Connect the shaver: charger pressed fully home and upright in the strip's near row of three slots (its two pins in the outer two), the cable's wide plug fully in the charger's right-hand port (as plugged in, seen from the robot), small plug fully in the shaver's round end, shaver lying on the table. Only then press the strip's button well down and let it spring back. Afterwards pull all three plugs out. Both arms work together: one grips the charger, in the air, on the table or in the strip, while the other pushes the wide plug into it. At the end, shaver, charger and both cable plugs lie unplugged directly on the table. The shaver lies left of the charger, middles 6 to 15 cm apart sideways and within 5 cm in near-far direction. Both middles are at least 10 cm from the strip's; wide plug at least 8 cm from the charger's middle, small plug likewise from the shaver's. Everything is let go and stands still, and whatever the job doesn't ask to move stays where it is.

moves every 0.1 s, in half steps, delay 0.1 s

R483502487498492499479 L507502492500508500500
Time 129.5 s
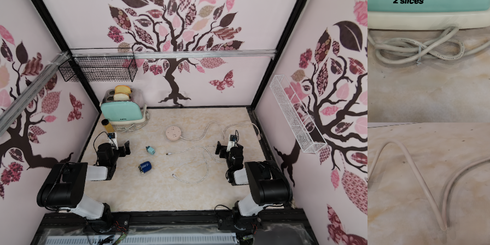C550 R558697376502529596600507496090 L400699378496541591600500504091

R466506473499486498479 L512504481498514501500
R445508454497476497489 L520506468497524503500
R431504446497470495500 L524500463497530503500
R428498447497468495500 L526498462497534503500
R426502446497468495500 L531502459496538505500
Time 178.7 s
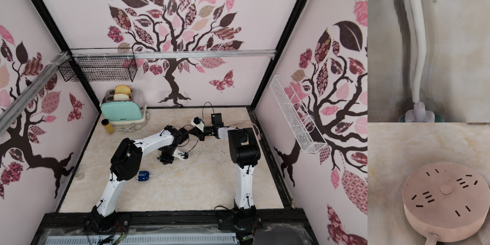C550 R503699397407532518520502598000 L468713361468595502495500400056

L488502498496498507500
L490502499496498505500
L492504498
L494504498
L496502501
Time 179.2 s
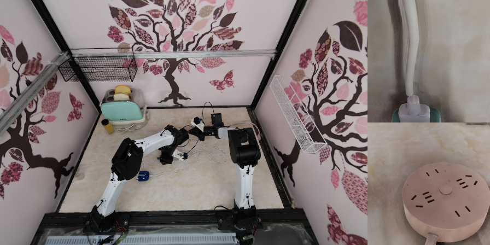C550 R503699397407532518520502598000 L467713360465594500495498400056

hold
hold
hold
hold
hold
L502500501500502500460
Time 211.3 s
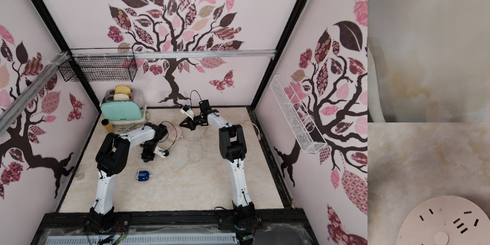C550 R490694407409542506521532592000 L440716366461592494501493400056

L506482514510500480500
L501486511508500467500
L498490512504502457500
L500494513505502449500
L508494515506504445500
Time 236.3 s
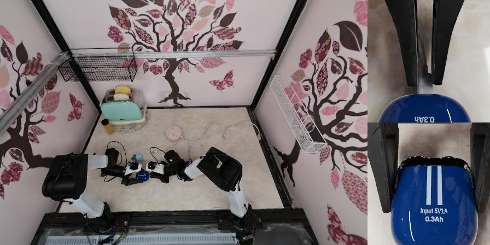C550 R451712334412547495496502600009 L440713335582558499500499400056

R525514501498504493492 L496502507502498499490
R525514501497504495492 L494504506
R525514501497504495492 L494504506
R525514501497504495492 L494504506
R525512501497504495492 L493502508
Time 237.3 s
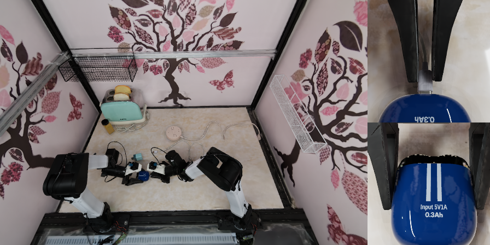C550 R454714334412548496497503600009 L440713335582558500500500400056

R496490501 L501494502
R484478499506498506492 L506494502
R483478501506498506492 L504494501
R484480504506498506492 L504494501
R484482504506498506492 L504494499
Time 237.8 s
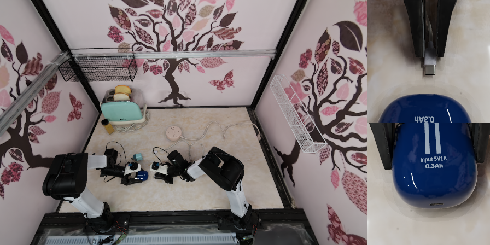C550 R457715334414551497500506600009 L439714336581559501501501400056

R487486502505498506492 L505494497
R489490501503498505492 L505494497
R493492502 L505494497
R496494501 L504494499
L504494499
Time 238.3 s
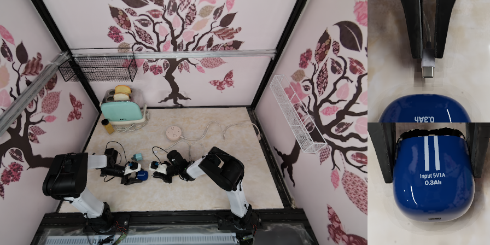C550 R455714335413550498499504600009 L439714336581559501501501400056

L504496499
L502496499
L502496499
L502496499
L504496499
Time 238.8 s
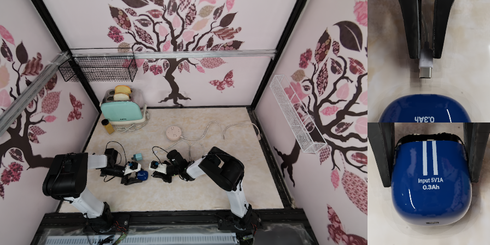C550 R455713335413549498499503600009 L439714336581559501501501400056

L502496501
L502496501
L502496501
hold
hold
hold
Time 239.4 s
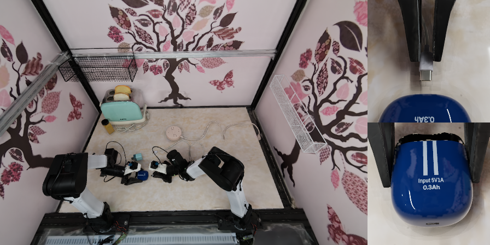C550 R455713335413549497499504600009 L439713336582558501501501400056

hold
R502504501 L490488505500496500490
R504506501502500501492 L480478511500492500490
R506510502 L457472525500482500490
R510516501504498501492 L437472537502472501490
R511518499 L448482528500478500490
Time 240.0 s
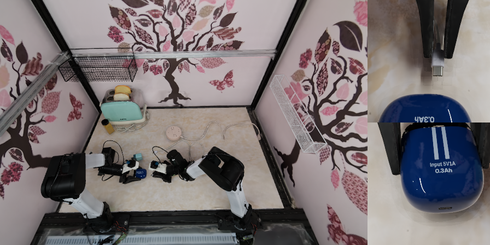C550 R455713335412548498499503600009 L435711339582558506507500400056

R511526499 L446490527500478500490
R509530498 L441496530501476498490
R510532501 L448500526501478498490
R511534499 L443504531501476498490
R511532497 L441506535499476498490
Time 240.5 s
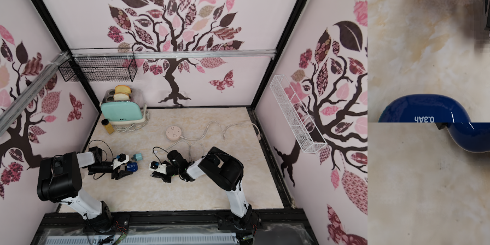C550 R454713335411546497497501600009 L423708346579557521525501403056

R511530497 L449506531501478498490
R513530498 L446508534500478500490
R513530498 L451508531501478498490
R511526497 L448510534499476498490
R506516500 L458508529501482498490
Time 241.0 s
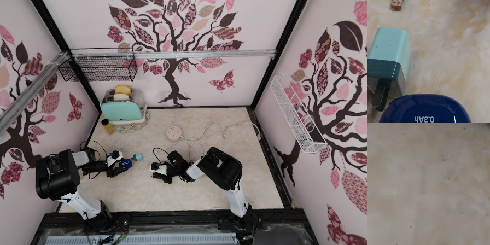C550 R455715334412547497497502600009 L413709351576556532538501407056

R503506503 L468514524500486500490
R503502503 L473520519500488500490
R501500504 L474522517500488500490
L476522518500488500490
L478520516500490500490
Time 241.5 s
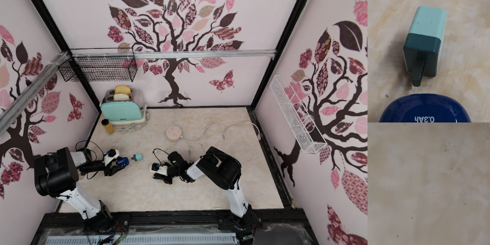C550 R456716334412548496497502600009 L408711354574556537545500411056

L479520515500490500490
L479520513500490500490
L479518515502490501490
L483514509502492501490
L488512507
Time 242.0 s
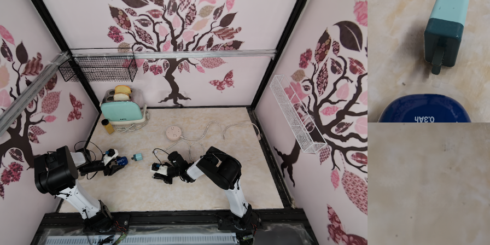C550 R456716334412548497497502600009 L405713356572556541548501412056

L491510503
L493510502
L496510501
L494510500
L496508499
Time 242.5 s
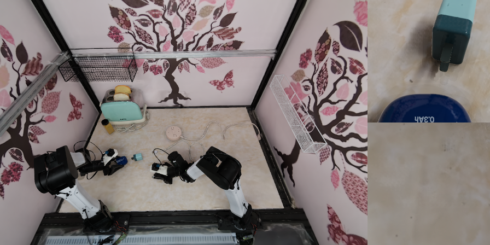C550 R456716334412548497497502600009 L404714357572556542550502413056

L499506498
L501504496
L501504496
L501504496
L501504496
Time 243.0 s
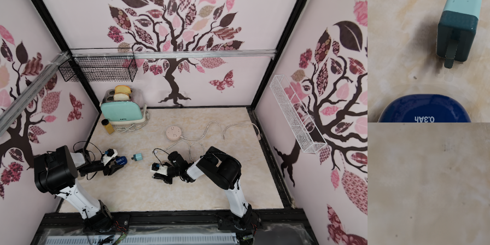C550 R456716334412548496497502600009 L404714357572555543551502414056

L501504496
L501504498
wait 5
R500500500500502500516 L501502498498502501533
R500500500500502500516 L501502498498502501533
R500500500500502500513 L501502498498502501528
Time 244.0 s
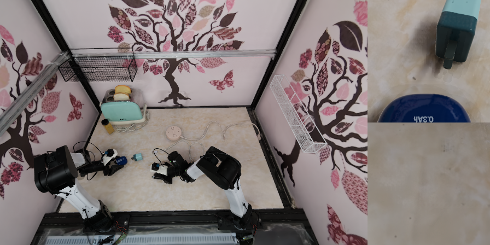C550 R455716334412548497497502600016 L404714357572555543551501414073

hold
L497496503
L497496503
L496496505
R505482497 L495478503504500501500
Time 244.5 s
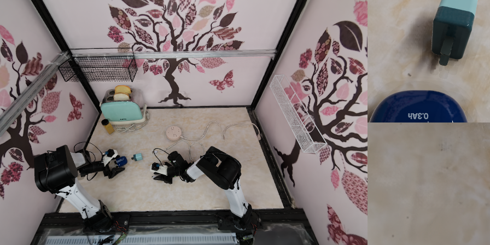C550 R456716335412548497498502600023 L404715356572555542550499414088

R507466498 L494462498
R513448500 L493450496
R517430499 L489442495
R538428512 L484438491
R560438522499498502500 L482436484
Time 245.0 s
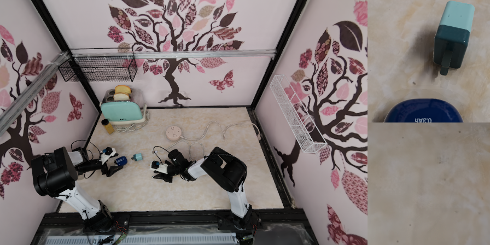C550 R456710335412548498499501600023 L403709356572556542550500413088

R568456523498498501500 L482440482
R575468521498496501500 L480438477
R575472514499492504500 L477440472
R569470513499490504500 L477442472
R571466515500490506537 L489458476
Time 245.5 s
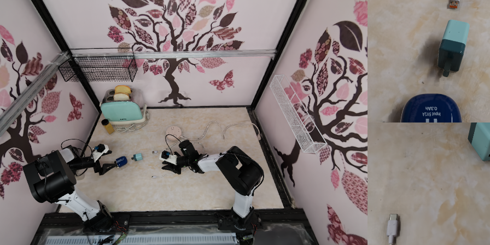C550 R471702346411546503504501600023 L397697354571555543551501414088

R567466512500490506537 L499474481
R564466511500490508520 L507486485
R544472499500488506500 L503490490
R535472494500488506500 L499490496
R529470494502488507500 L499490496
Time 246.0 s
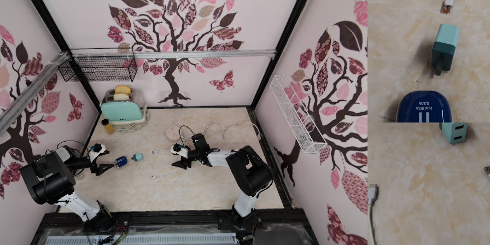C550 R482699351411545504505503600059 L397695352572555542550500413088

R529466502504490507500 L499492498
R525464506504490507500 L498494499
R518464501504490507500
R516466496504490507500
R514468496504492507500
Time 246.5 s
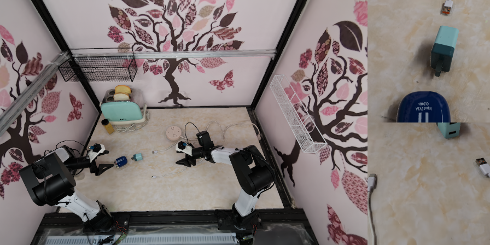C550 R487698353410544502504503600059 L397694352572555542550501414088

R514468496504492507500
R515466500504494507500
R511466499504494507500
R506468495504492507500
R502470492504492507500
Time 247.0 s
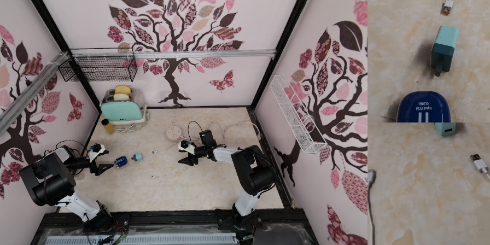C550 R490697354410543502504503600059 L397694352572555542550501414088

R500470492504492507500
R500472494504494507500
R500472494505494506500
R499476496505494506500
R499484498
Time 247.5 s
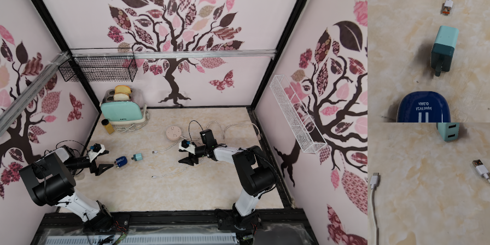C550 R490695354409541501502502600059 L397694352572555542550501414088

R501494498
hold
hold
hold
hold
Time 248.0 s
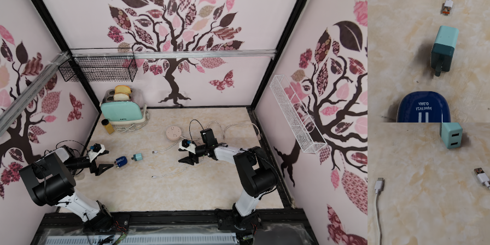C550 R490693354408540500500501600059 L397694352572555542550501414088

hold
hold
hold
hold
hold
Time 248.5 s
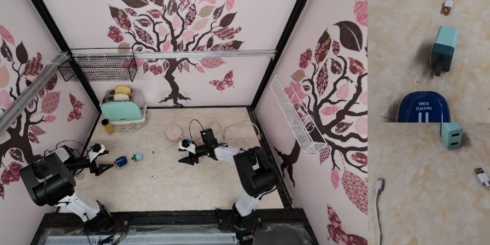C550 R490693354408540500500501600059 L397694352572555542550501414088

hold
hold
hold
hold
hold
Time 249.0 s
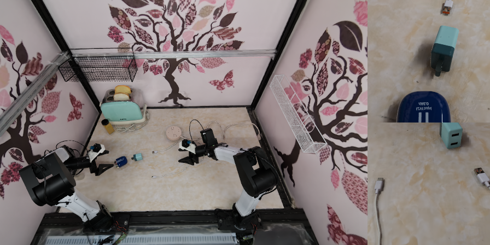C550 R490693354408540500500501600059 L397694352572555542550501414088

done
